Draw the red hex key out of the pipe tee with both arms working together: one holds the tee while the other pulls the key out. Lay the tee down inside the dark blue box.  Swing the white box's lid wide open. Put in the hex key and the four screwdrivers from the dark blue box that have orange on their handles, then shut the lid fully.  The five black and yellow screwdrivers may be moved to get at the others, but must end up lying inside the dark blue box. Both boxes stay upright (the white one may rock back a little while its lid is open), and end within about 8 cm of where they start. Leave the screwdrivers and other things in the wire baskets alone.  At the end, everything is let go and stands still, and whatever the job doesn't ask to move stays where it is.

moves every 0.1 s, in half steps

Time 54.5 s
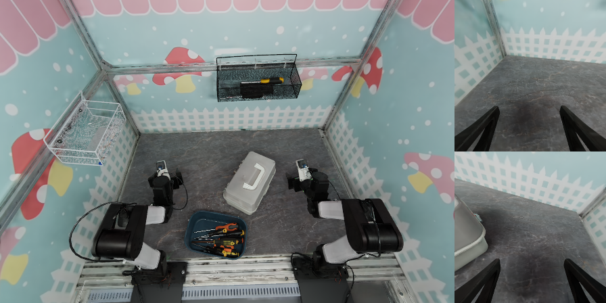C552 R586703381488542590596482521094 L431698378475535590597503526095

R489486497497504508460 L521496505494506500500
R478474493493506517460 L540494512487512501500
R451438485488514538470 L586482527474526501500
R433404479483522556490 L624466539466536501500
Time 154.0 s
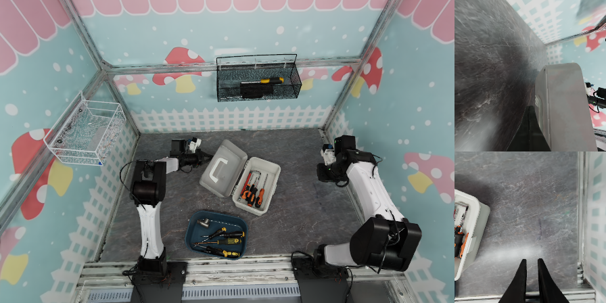C552 R603684359501595531600501495017 L484707403587539529544412485000

hold
hold
L509510495
L518522490
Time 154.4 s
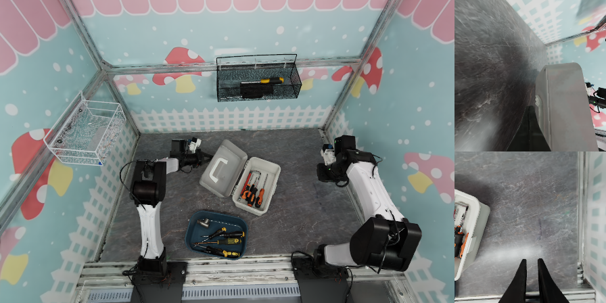C552 R603684359501595531600501495017 L484708403587539530545412485000

L528520486
L533514486
L524502494
L511494501
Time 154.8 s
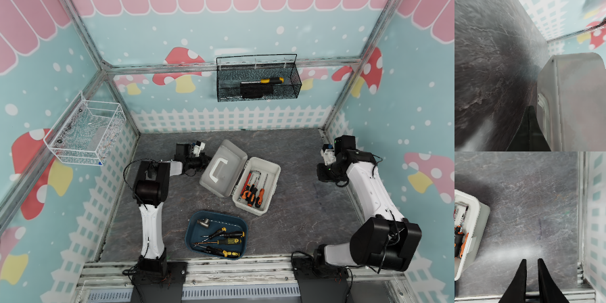C552 R603684359501595531600501495017 L489711400587539528545412486000

L505472503499496496500
L507454499493496490500
L513428496492496485500
L519402494492498483500
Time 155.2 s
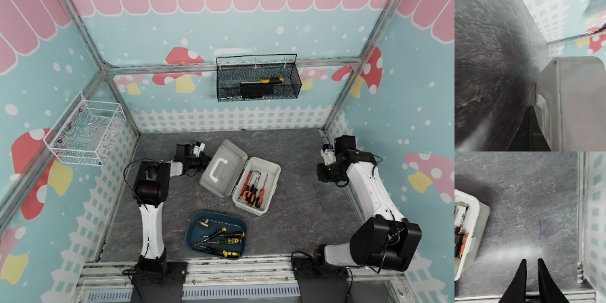C552 R603684359501595531600501495017 L489710400588539528542410493000

L527378492495500480500
L533364489498502477500
L541364482499504474500
L547368477500506473500
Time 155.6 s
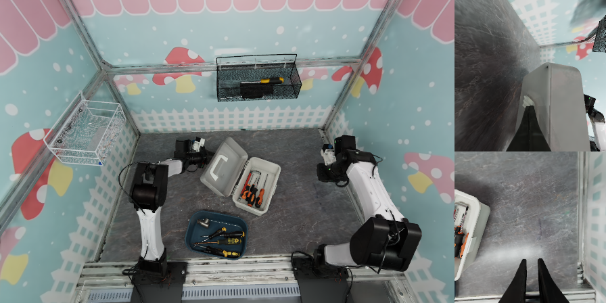C552 R603684359501595531600501495017 L491699400589534530536407498000

L547384474504508478500
L542394475510510481500
L532414479512510486500
L521430481512508489500
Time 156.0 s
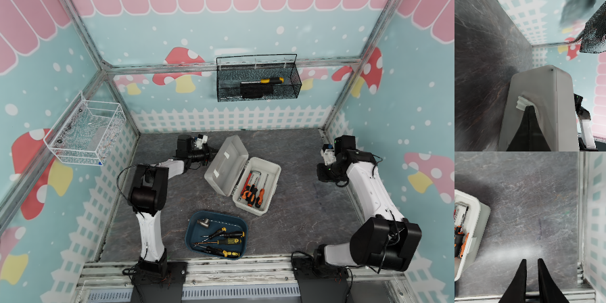C552 R603684359501595531600501495017 L497690399592527529529404500000

L514442485512508492500
L511446485510508493500
L512444486512508495500
L512444486512508495500
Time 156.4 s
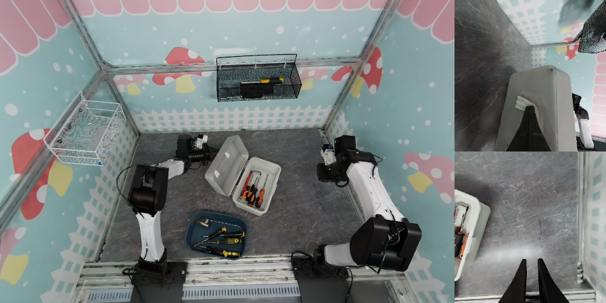C552 R603684359501595531600501495017 L497690398592527529528404500000

L511450488512508495500
L508464491507506496500
L503486497
hold
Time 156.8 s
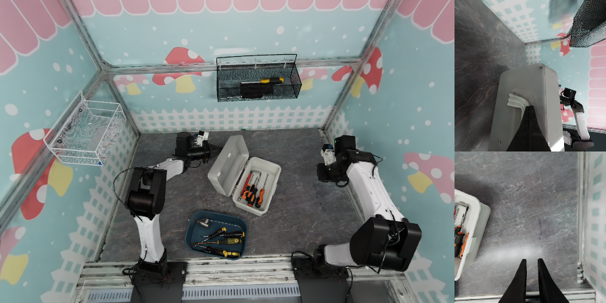C552 R603684358501595531600501495017 L498682396593523527525403494000

L498506504
L498506504
L498506504
L498506504
L498506504
L500506503
L498504504
L500506503
L500506503
L499510501
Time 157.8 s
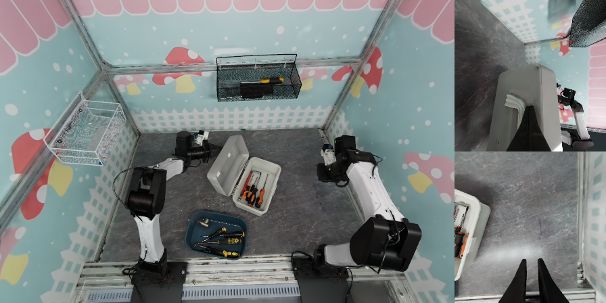C552 R603684358501595531600501495017 L498682397594522527525403493000

L499510501
L499510501
L499510501
L499510501
L499508501
L500506500
L500506500
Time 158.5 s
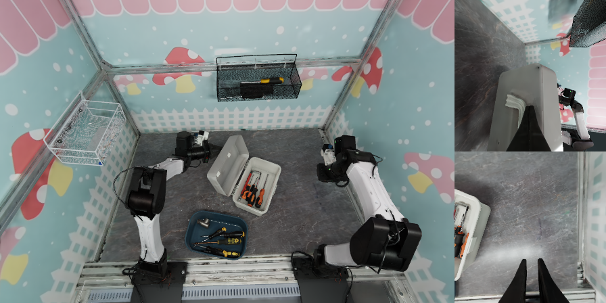C552 R603684358501595531600501495017 L498682397594523527525403493000

L510502496493498495527
L522500491488496489527
L536500484487498485540
L547498477490498482527
